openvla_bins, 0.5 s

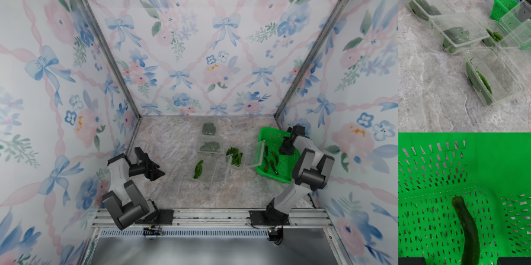R 548 138 962, 23 25 94, 85 41 -32, 18. L -215 212 801, 80 -9 60, 59 31 -74, 74. Camera 886, -1 -62 -78

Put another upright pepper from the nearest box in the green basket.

128 135 136 128 128 128 61 128 128 128 128 128 128 255
